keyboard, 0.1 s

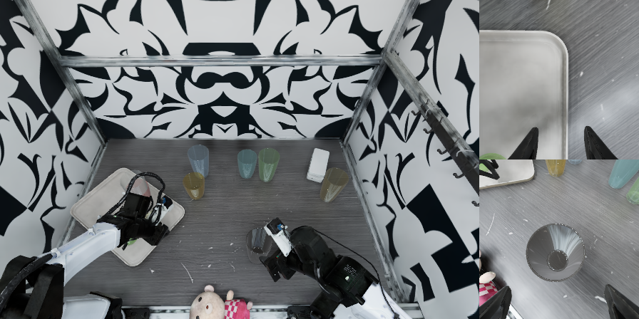R 109 742 270, -48 71 52, 73 0 69, 90. L -263 862 378, 25 90 37, 83 0 -56, 45. Camera 919, 1 78 63, 100 -1 0

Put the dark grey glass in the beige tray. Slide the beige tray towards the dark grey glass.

-
